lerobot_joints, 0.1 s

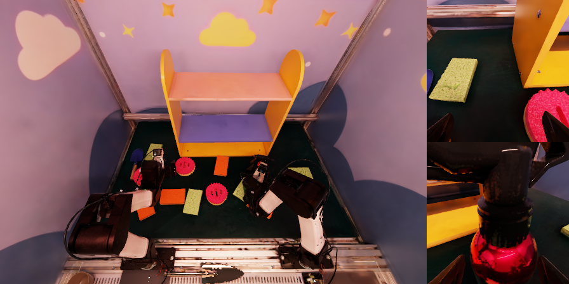R joints 43 120 33 68 67 18, 366 -187 57, 88 -45 -14, -45 -89 -1, 81. L joints -1 89 25 39 -1 1, 394 301 84, 90 0 -43, -1 -100 -2, 98. Camera -54 62 799, 63 -1 -78, -1 -100 1
{"right_j1.pos": 42.7, "right_j2.pos": 120.5, "right_j3.pos": 32.8, "right_j4.pos": 68.5, "right_j5.pos": 66.7, "right_j6.pos": 18.1, "right_grip.pos": 83, "left_j1.pos": -0.7, "left_j2.pos": 88.7, "left_j3.pos": 25.0, "left_j4.pos": 38.6, "left_j5.pos": -1.1, "left_j6.pos": 0.8, "left_grip.pos": 100}

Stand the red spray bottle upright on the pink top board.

{"right_j1.pos": 42.7, "right_j2.pos": 120.6, "right_j3.pos": 32.6, "right_j4.pos": 68.5, "right_j5.pos": 66.9, "right_j6.pos": 17.7, "right_grip.pos": 82, "left_j1.pos": -0.7, "left_j2.pos": 88.7, "left_j3.pos": 25.0, "left_j4.pos": 38.6, "left_j5.pos": -1.1, "left_j6.pos": 0.8, "left_grip.pos": 100}
